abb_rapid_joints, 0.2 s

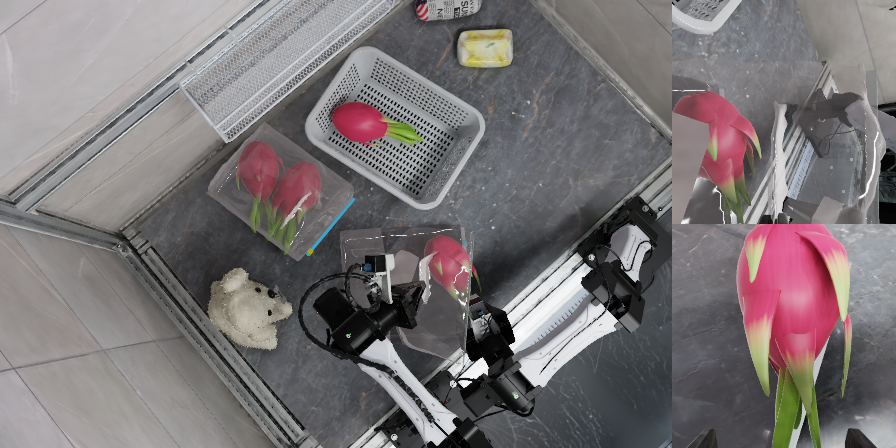R joints 92 137 119 -92 40 112, 98 93 100, 64 -25 -73, -28 -96 9, 66. L joints 1 84 66 -81 64 36, 225 156 226, -6 -90 -44, -46 -36 81, 2. Camera 305 304 1351, 11 -9 -99, -65 -76 0
T_ROB_R: MoveAbsJ [91.7,137.0,119.1,-92.0,39.9,111.5], vmax, fine, tool0;
T_ROB_R: g_MoveTo 66.0;
T_ROB_L: MoveAbsJ [0.7,84.0,65.7,-81.0,64.0,36.2], vmax, fine, tool0;
T_ROB_L: g_MoveTo 2.0;

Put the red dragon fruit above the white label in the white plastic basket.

T_ROB_R: MoveAbsJ [91.8,136.8,110.3,-85.0,40.6,107.1], vmax, fine, tool0;
T_ROB_L: g_MoveTo 0.0;
